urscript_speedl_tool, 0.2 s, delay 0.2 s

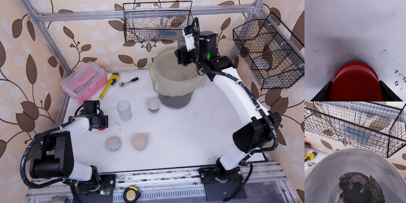R 137 496 622, -31 40 86, 93 -8 37, 73. L -312 840 425, -5 91 42, 100 2 8, 63. Camera 871, -2 83 56, 100 2 0

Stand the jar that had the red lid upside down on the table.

speedl(in_tool([0.026, -0.065, -0.012, -0.04, 0.10, -1.57]), a=5) # right
rq_move(168) # right
speedl(in_tool([0.002, 0.000, -0.002, 0.00, 0.01, 0.02]), a=5) # left
rq_move(1) # left
